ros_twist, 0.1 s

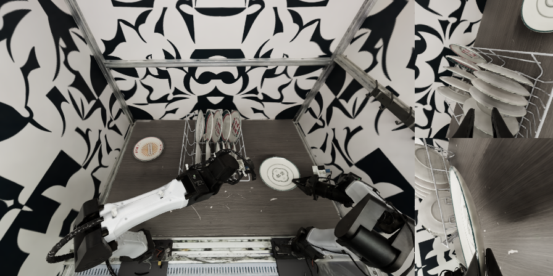R 246 -347 110, 57 60 -56, -31 -48 -82, 5. L 277 -19 248, 77 -38 -52, -63 -30 -71, 19. Camera -53 68 803, 63 -1 -78, -1 -100 1

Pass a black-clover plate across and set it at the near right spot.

right_twist: {linear: {x: -0.071, y: 0.005, z: -0.120}, angular: {x: 0.00, y: 0.06, z: 0.06}}
right_gripper: {position: 0.000}
left_twist: {linear: {x: 0.014, y: 0.092, z: -0.006}, angular: {x: -0.42, y: 0.43, z: 0.39}}
left_gripper: {position: 0.018}
